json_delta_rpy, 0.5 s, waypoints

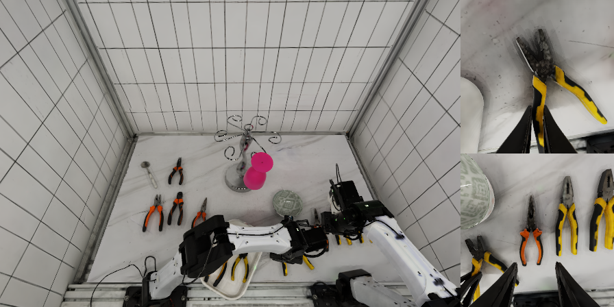R 195 -288 101, 26 -3 -97, -9 -100 0, 53. L 128 -125 27, 17 -7 -98, -21 -98 3, 15. Camera -132 57 884, 65 0 -76, -1 -100 -1

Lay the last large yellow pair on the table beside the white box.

{"right": {"position": {"x": -0.2, "y": -0.1, "z": 0.0}}, "left": {"position": {"x": 2.6, "y": -3.7, "z": 5.7}, "rotation": {"roll": -6.1, "pitch": 0.4, "yaw": -11.3}, "grip": 0.00}}
